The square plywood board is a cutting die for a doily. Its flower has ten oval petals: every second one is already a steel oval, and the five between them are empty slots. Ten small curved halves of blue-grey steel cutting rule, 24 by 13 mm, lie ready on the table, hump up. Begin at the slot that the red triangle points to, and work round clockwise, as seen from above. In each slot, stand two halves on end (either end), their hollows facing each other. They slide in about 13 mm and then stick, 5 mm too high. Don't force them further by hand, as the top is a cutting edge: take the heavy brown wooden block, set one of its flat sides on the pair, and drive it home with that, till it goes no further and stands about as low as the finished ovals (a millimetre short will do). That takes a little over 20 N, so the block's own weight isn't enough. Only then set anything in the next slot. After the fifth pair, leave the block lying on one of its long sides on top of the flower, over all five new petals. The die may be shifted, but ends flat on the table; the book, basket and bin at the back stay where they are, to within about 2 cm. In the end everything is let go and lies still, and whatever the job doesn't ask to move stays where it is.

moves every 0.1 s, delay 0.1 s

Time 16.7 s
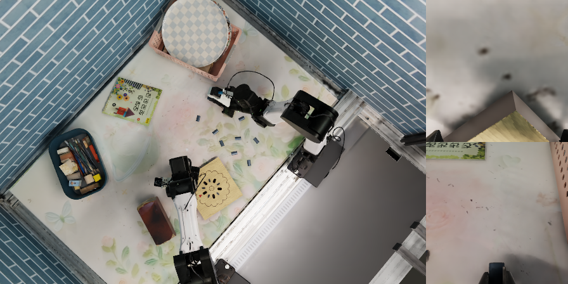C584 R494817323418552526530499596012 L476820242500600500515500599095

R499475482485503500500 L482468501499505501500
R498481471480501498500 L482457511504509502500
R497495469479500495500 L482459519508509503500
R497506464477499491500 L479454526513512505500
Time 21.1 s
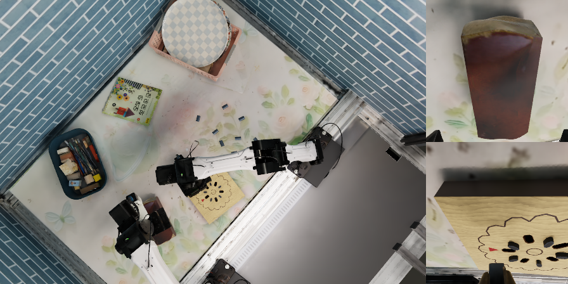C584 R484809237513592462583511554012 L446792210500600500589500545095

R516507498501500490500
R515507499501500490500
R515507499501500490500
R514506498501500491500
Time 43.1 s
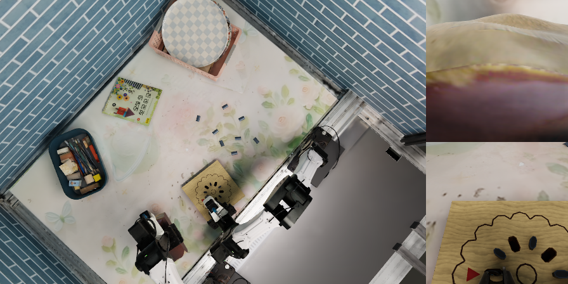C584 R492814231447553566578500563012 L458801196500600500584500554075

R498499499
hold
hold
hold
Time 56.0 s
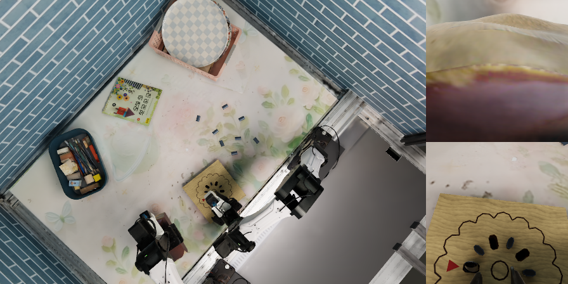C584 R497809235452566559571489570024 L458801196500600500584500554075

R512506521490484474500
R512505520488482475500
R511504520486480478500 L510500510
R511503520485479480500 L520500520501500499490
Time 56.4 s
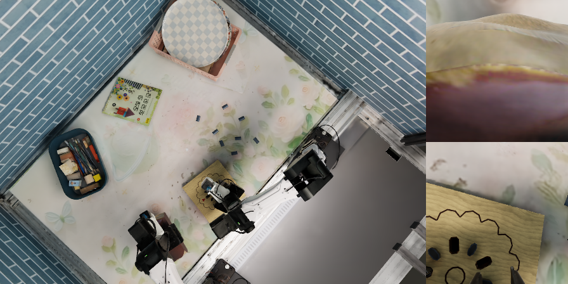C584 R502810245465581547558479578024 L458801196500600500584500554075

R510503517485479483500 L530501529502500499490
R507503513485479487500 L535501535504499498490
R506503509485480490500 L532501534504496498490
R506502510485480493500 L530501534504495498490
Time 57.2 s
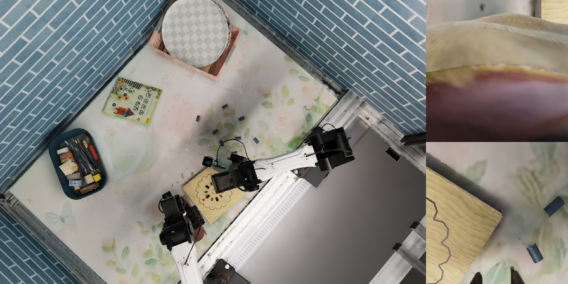C584 R511811260478596517528490595024 L476801213501600502586499551075

R502499512485479503500 L530500536505495498490
R504498516484477507500 L531500536505495498490
R504497520484474511500 L532500537506496499490
R505496523485473516500 L528500532505496499490
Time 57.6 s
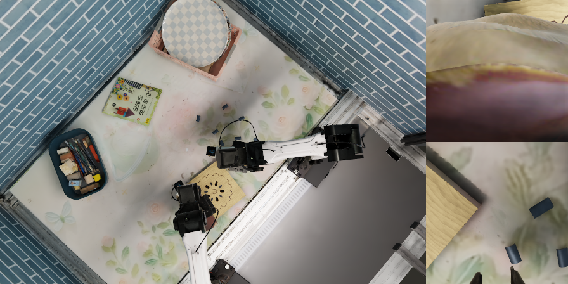C584 R515812269476597501515503599024 L486801222501600504586497552075

R503494523486472520500 L523500528505496499490
R501493521489471525500 L512501519503496499490
R500492522492471528500 L506504512502496499490
R499491521495473531500 L502506508500497499490
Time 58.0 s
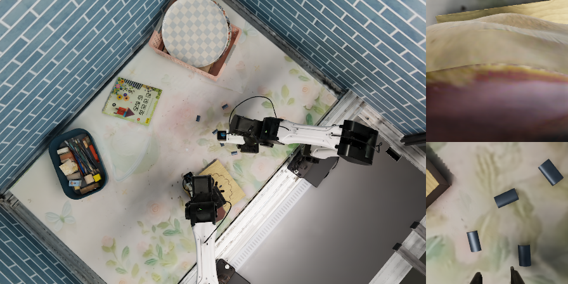C584 R521813281465593485498515599024 L493802229502600505585495552075

R498489522498474533500 L502507506
R497488522502476534500 L502508506499499500490
R497486523505477536500 L502507506
R497486523508479536500 L502508505499499500490
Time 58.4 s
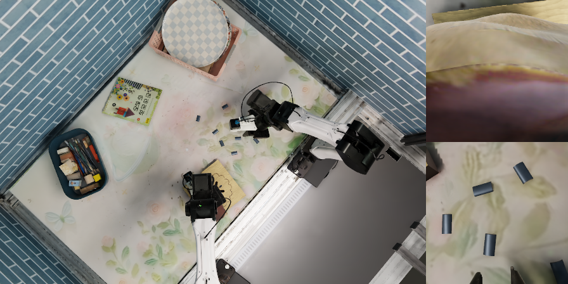C584 R525813291448582477480515597024 L493805229503600502585497553075

R498486523509481536500 L501509504499499500490
R499489523510482536500 L501513499497499499490
R500490524511484536500 L502519494494499499490
R500501522506488530500 L503525489492499499490
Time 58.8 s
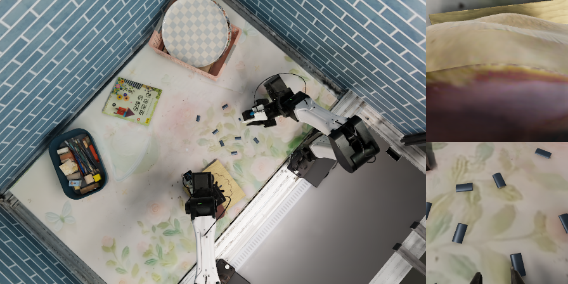C584 R528813301430567476468501595024 L493805229503600502584497554075

R499510519500492524500 L503531485489499499490
R496506511499493518500 L503537480487499499490
R493495508501495514500 L504542475484499499490
R491485507504496513500 L504542475484499499490
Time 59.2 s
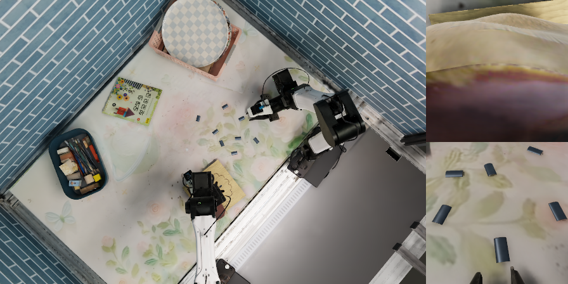C584 R530819306423556471464498593024 L493806229503600501584497554075

R492485505503497511500 L504542475484499499490
R493487504501498509500 L503541475485499499490
R494488504500499508500 L503541475485499499490
R495490503500499507500 L503541475485499499490
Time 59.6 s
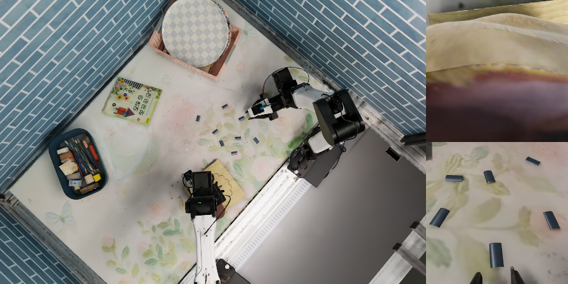C584 R529817307420553471462493592024 L493806229503600501584497554075

R497493501499500505500 L504541475485499499490
R498497499499500503500 L504541475485499499490
L504541475485499499490
L503534481488499499490
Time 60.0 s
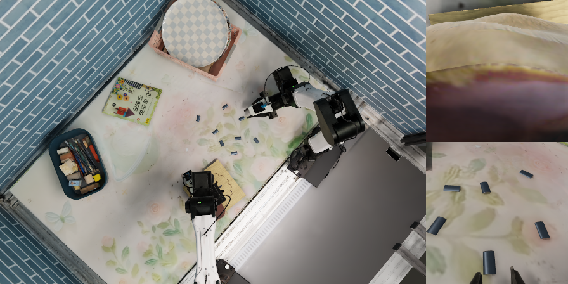C584 R528815307418549471461490592024 L493806229503600501584497554075

R501502499 L503529485490499499490
R501502498 L503525488492499499490
R501502498 L503522491494499499490
R501502498 L503519493495499499490
R501502498 L502517494496499499490
R501502498 L502515496497499500490
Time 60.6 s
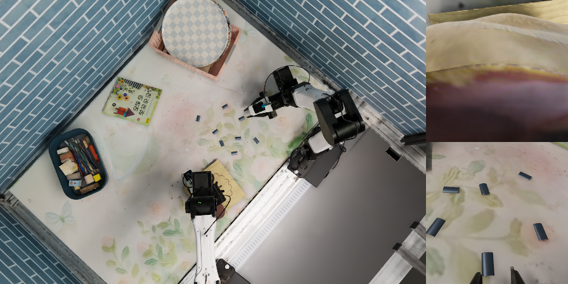C584 R528815308417548471462490592024 L493806229503600501584497554075

R501502498 L502512498
R501502499 L502510499499499500490
L502508501
L502508501
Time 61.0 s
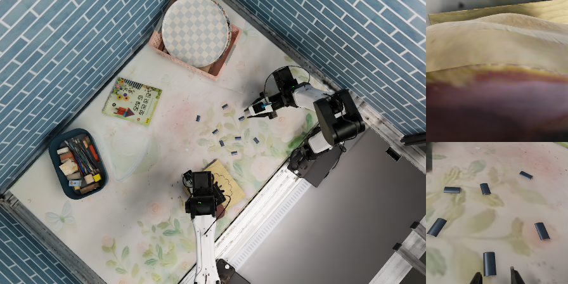C584 R528815307417548471462491592024 L493806229503600501584497554075

L502508501
L502508501
L501508501
L501508501
L501508501
L501508500
L501507500
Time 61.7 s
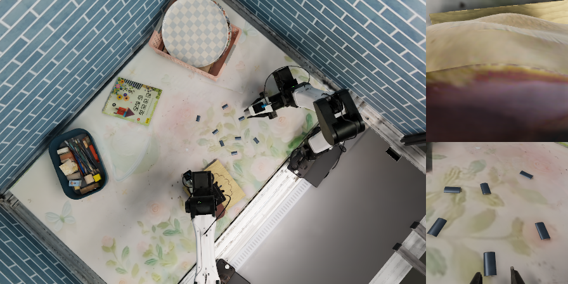C584 R528815307417548470462491592024 L493806229503600500584497555075

L500507500
L500507500
L501507500
L500507500
L500507500
L500507500
L500507500
R493507495498495499500 L500500502503501500490
R486515490495491498500 L500493504505501500490
R486513492496491498500 L500493504505501500490
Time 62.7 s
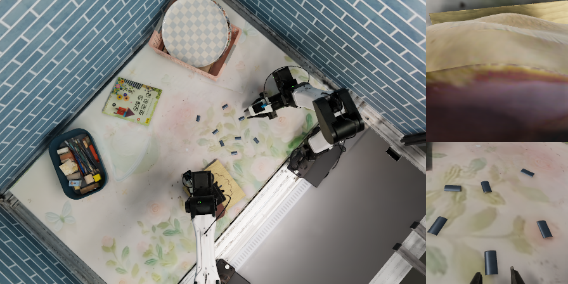C584 R528817306419549468461494592024 L493806229503600500583498555075

R490508497498494499500 L500487504507501500490
R495503503500498500500 L500481504510501500490
R497504503 L500481504510501500490
R497506502498499500500 L500482504509501500490
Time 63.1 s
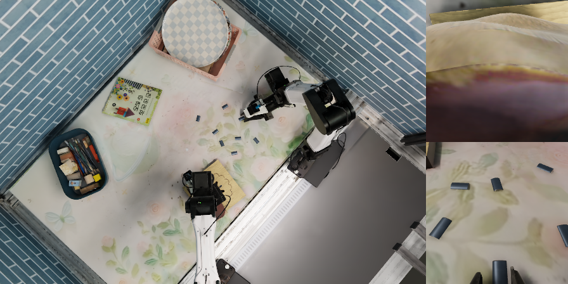C584 R525821304422549461455500589024 L493806229503600501583497555075

R497505503 L500482505508501500490
R496503504500499500500 L500482505508501500490
R498503504 L500482505508501500490
R499503503 L500482505508501501490
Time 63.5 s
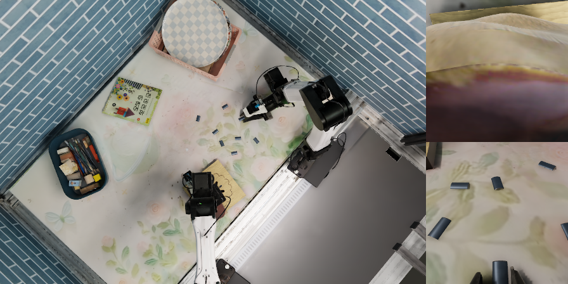C584 R525822304422547459455503589024 L493806229503600502583497555075

R499503503502499499495 L500482505507501501490
R499503502502499499495 L500482505507501501490
R499503502501500499495 L500483504506501500490
R500503501501500499495 L500487499
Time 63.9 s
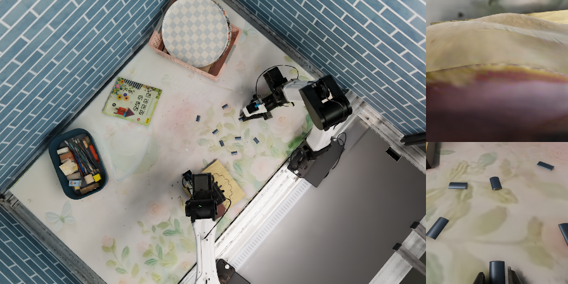C584 R525822304422547459455502589019 L493804231502600508584494555075

R500503501501500499495 L501494496
R500503501501500499495 L500499496
R500503501501500498495 L500501497
R501503501501500498495
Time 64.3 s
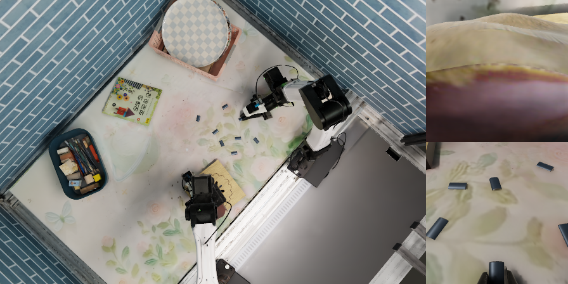C584 R525822304422547459455502589013 L493801230502600510584493554075

R501502501501500499495
R501502501501500499495 L499500502
R500501501501500499495 L499500503
R500497501503500500508 L499500502
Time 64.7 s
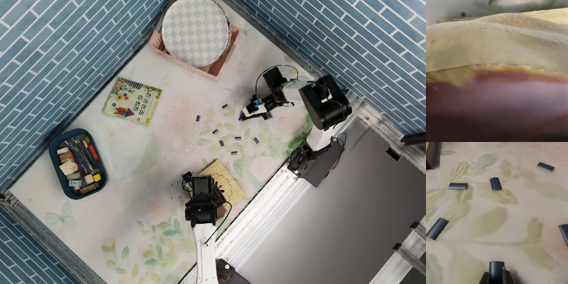C584 R524822304422547459455502589011 L493801230502600509584494554075

R500493501504500501500 L500500502
R500490501505500502500
R501487501506500502500
R501486500506500503500
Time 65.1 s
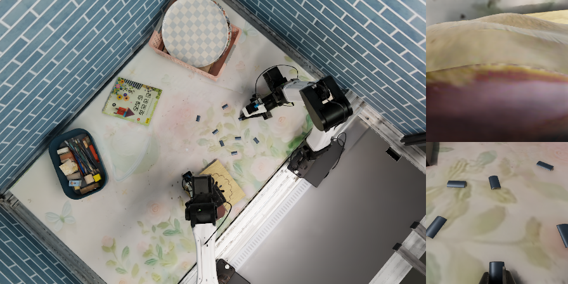C584 R525822305423550461454499589012 L493801230502600509584493554075

R500483498504500505500
R499481497503500506500
R498481496502500507500
R497483496500499507500
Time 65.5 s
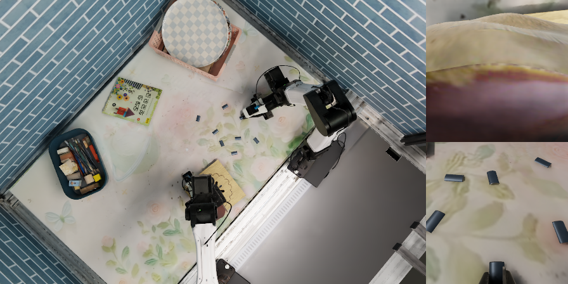C584 R525821306423553464455495589012 L493801230502600509584493554075

R497485496499499507500
R497486496498499507500
R497486496498499507500
R497486496498499507500
R497486496498499506500
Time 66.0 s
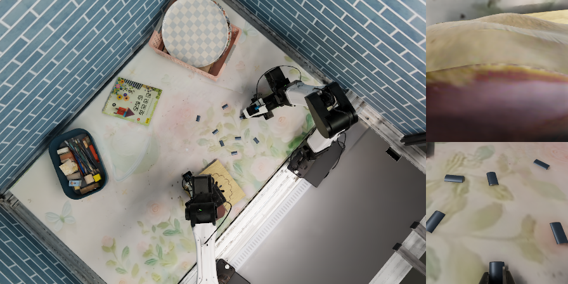C584 R525820306423553465455493589012 L493801230502600509584493554075

R497487496498499506500
R498491496498500505500
R499495497498500503500
R499498498
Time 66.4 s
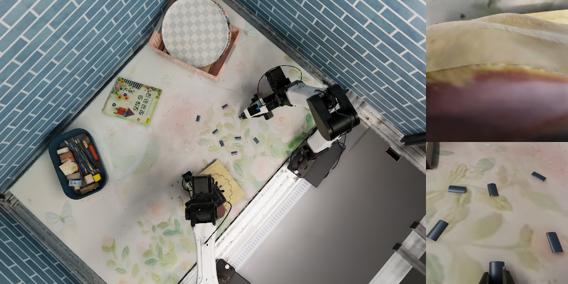C584 R525817305421550464454492589012 L493801230502600509584493554075

hold
hold
R500500502
R500500502
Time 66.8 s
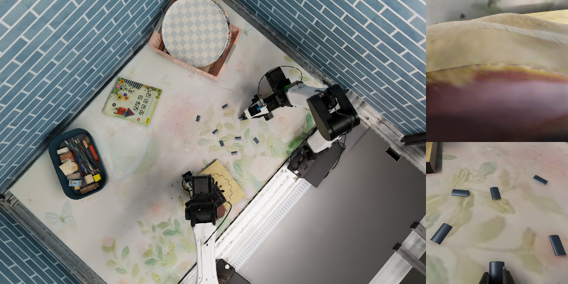C584 R525817304421548463454492589012 L493801230502600509584493554075

hold
R499491501504501498500 L489500490499500500490
R499483501506501496500 L479500479498500501490
R500477501508502494500 L471500469
R498481491506500489500 L467500460497500501490
R496485483504498484500 L468497454496501501490
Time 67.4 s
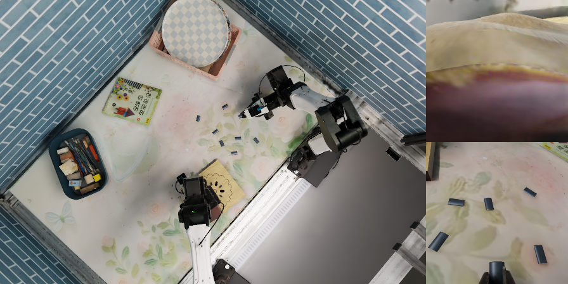C584 R523809305420550468455484588012 L487802227503600508583493556075

R494487479504497481500 L471496455496503501490
R497492487503499484500 L481497464497504501490
R498500488501500483500 L482499463496505501490
R498507486499499481500 L480501460495505500490
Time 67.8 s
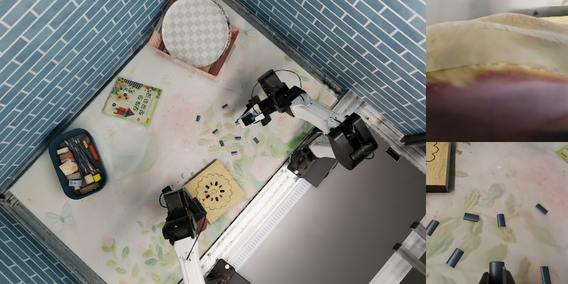C584 R520803298428560466447484584012 L476801218501600507582495558075

R495508482499497480500 L477501456495504499490
R496506489500498483500 L482501461495503499490
R496508490500498483500 L483501460495504500490
R496509488501498481500 L483502459495505499490
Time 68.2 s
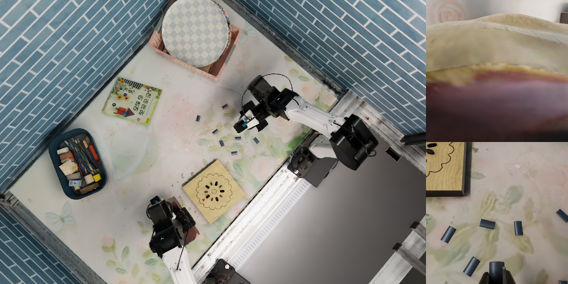C584 R518802291438568461441492580012 L467800209500600505581497558075

R494509484501496480500 L481502456495505498490
R497508489502498484500 L486502461495504498490
R498509491503498483500 L487502461494505499490
R498509489504498482500 L486502460494506499490
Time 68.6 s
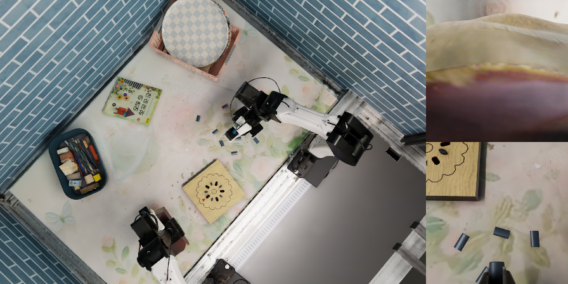C584 R515803285450576457436501576012 L458800201499600504581499559075

R494508485505496481500 L483502457495505498490
R496507490504497485500 L488502463495504498490
R495508487507497482500 L499502473495505498490
R493508481509495478500 L510502484496506497490
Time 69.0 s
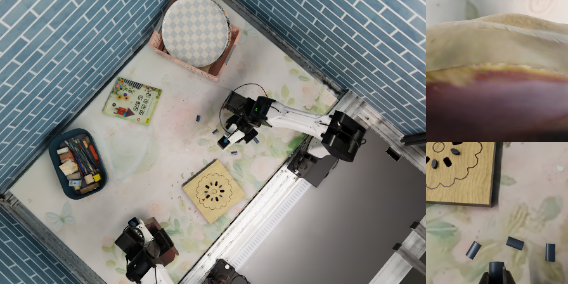C584 R512803279463582456431508572012 L449800192497600502581501559075

R488508473513493475500 L515502491498505496490
R488508472515493475500 L514502491498503496490
R492510475519494475500 L514502491498502496490
R494510477521495475500 L514502491498502496490
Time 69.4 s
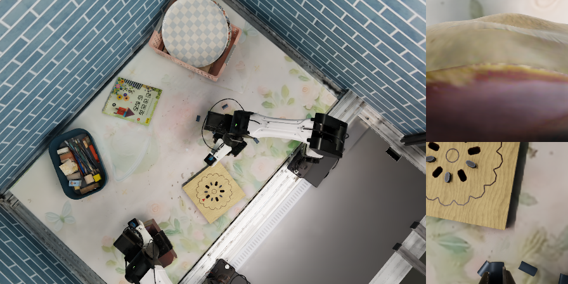C584 R506803268484591461425514564012 L449800191497600501583502556075

R493509476524495477500 L513502492498501496490
R493509477526496479500 L510502493498501497490
R493508477529496482500 L506501496
R492508478530496485500 L502501499
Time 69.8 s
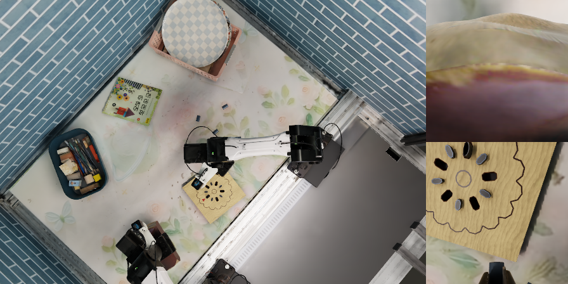C584 R500804255503598478421516560012 L452800189500600499584500555075

R498507492524499489500
R499507495524499491500
R499506497524500493500
R492505493524498495500
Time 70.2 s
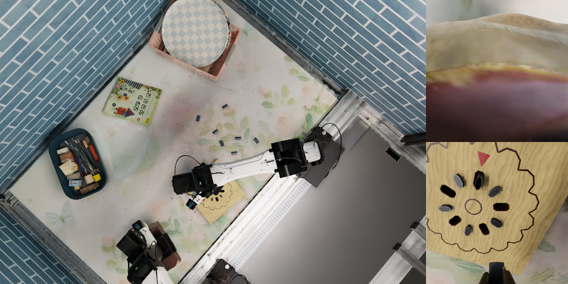C584 R496805246511599498420511558012 L452800188501600499584500555075

R495510491520497495500
R499513497517498495500
R501513503515499495500
R499512506513499496500
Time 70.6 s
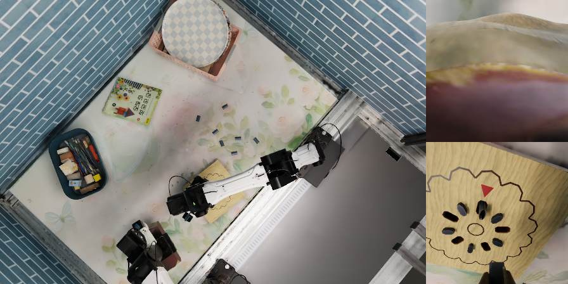C584 R493806239513599510418505556012 L452800188501600499584500555075

R498511505511499497500
R499511503510498497500
R499511501510498497500
R498511501510498497500
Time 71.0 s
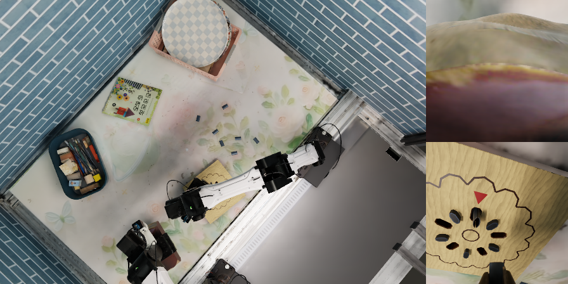C584 R492808238514598515418503557012 L452800189500600499584500555075

R499511502510498497500
R501509506509498497500
R502508508508498497500
R502507509507499498500
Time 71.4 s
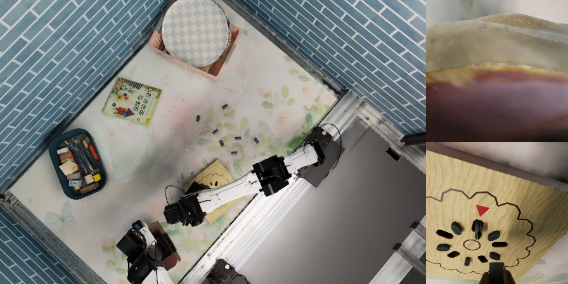C584 R491809237514597518417501556012 L452800189500600499584500555075

R501507508507499498500
R501507508507499498500
R501507508507499498500
R502506507506499498500
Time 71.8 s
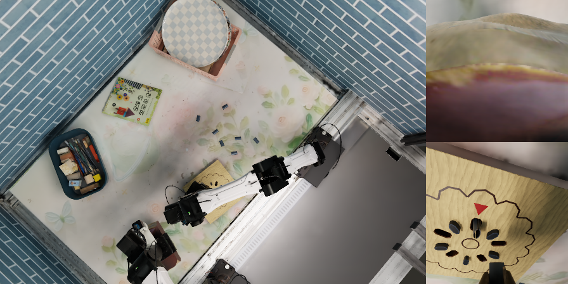C584 R491810237514597520417501556012 L452800189500600499584500555075

R501504504504499498500
R501501502
hold
hold
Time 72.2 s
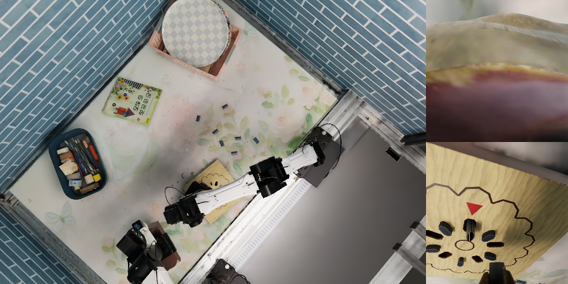C584 R492811239516596524417499556012 L452800189500600499584500555075

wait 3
R499498509499503500500
R498497520499505500500
R497496533499509500500 L509501509
R496494544499512500500 L518501518501500500490
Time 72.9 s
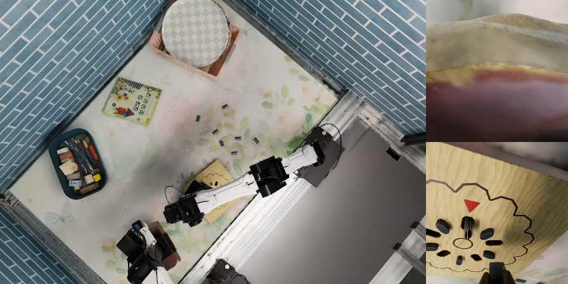C584 R492811241517595525418500557012 L452800189500600499584500554075

R494491546499513501500 L523501523
R493487543498513503500 L527501526503497499490
R495484540498512504500 L528502526503495499490
R496483540498511504500 L531502528503494499490
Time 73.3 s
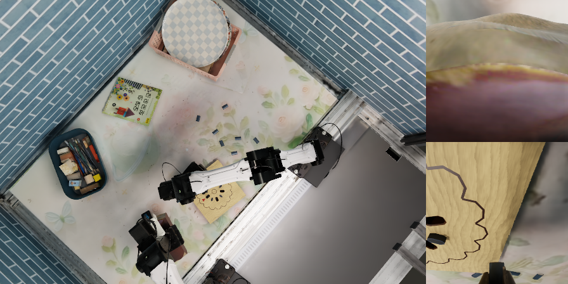C584 R490813255523595523427501568012 L459801197500600500586500550075

R497483530498509505500 L523502522503494498490
R497484531499509505500 L523502523503494498490
R497484533499510505500 L523502525502493498490
R495484538499511506500 L526503530502494499490
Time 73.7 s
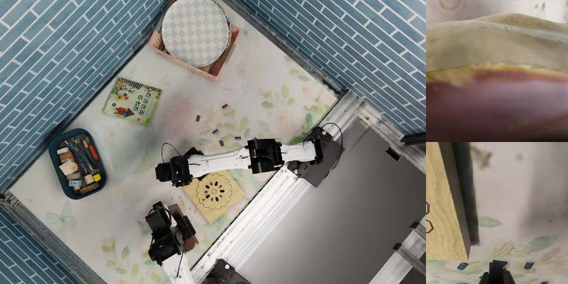C584 R489811266524595520434501575012 L469801204501600503586498551075

R496485533499509506500 L521502527502495499490
R495483534499510507500 L519499531504494500490
R493482534499510508500 L519496535505494500490
R491482538499511509500 L523496539505494501490
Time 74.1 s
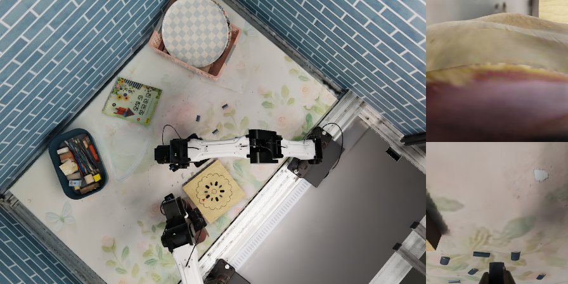C584 R489811277526595517443501582012 L478803211503600502586497551075

R491482532500509508500 L519497534505495500490
R492483520500506508500 L520497534505495500490
R494486507500502506500 L521497534505495500490
R496488501500500505500 L519497533504495500490
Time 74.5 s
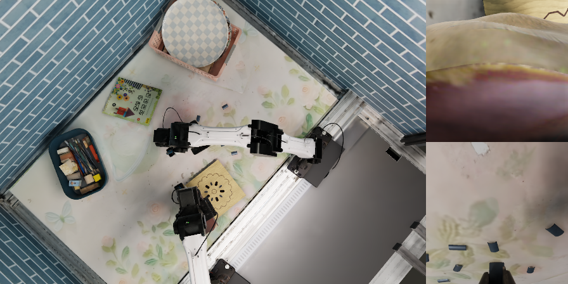C584 R487809286524596515451499587012 L486803220502600504586496551075

R496489500500500505500 L519497532505495500490
R496488500499500505500 L516496530505495500490
R496488500500500505500 L509498523504495500490
R496489500500500505500 L503500517502496500490
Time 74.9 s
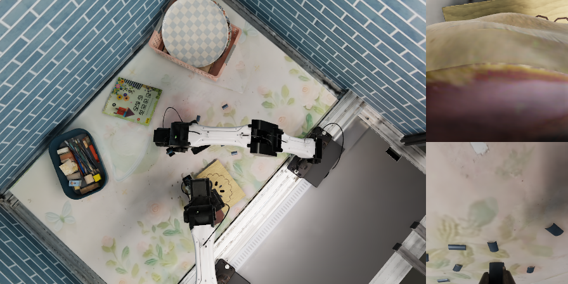C584 R487809286524596515451498587012 L492803226502600505586495552075

R497491500500500504500 L498503512501496500490
R498496500 L497504509500497500490
L497504509500497500490
R501504500 L497504509500498500490
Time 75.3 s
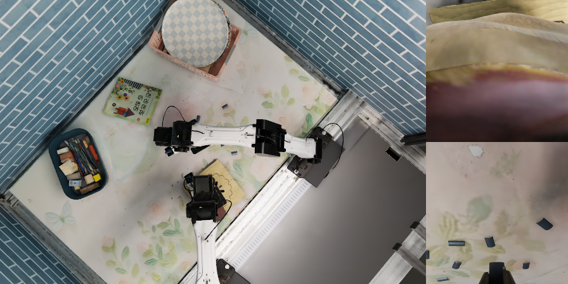C584 R486805286519597515451496587012 L493805228502600503585496553075

R501504500 L498506508499498500490
R501504500 L498509506498498500490
R501504500 L498519498494498500490
R501504500 L499529491491498500490
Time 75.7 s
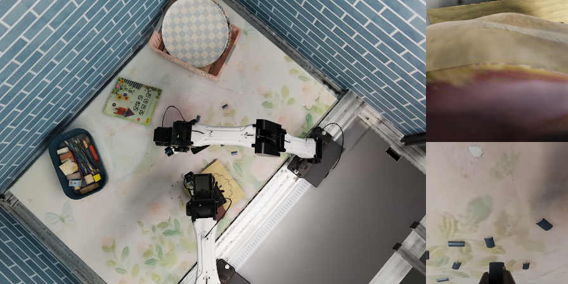C584 R486805286519597515451496587012 L493806228503600502585497553075

R501503500 L499537484487498500490
R501503500 L500546476483498499490
R501503500 L500554468479498499490
R500503500 L501561460475498499490
R500502500 L501560461476498499490
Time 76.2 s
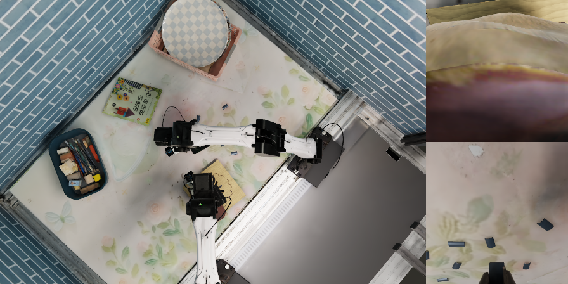C584 R486805286519597515451496587012 L493806228503600501585497553075

R500502500 L500557461477498499490
R500502500 L500553463479498499490
L500552464479498499490
L501553464478498499490
L501553464478498499490
L501552464479498499490
L500553463479498499490
L500553463479498499490
